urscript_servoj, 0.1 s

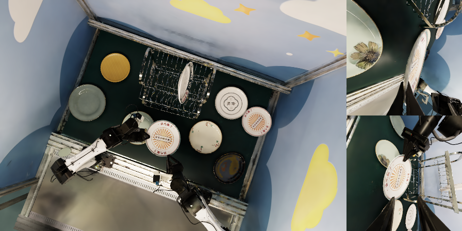R joints 60 38 41 -34 9 -61, 156 -95 242, 57 64 -52, 61 9 79, 45. L joints -34 75 55 -36 29 -63, 222 54 171, 12 -67 -73, 29 -68 67, 5. Camera 292 -72 1457, 7 3 -100, 34 -94 0
servoj([1.0499, 0.6642, 0.7168, -0.5939, 0.1621, -1.0647]) # right
rq_move(134) # right
servoj([-0.5965, 1.3145, 0.9580, -0.6329, 0.5142, -1.1039]) # left
rq_move(241) # left

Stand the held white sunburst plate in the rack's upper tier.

rq_move(135) # right
servoj([-0.5445, 1.3237, 1.1005, -0.7861, 0.5945, -1.0508]) # left
rq_move(255) # left
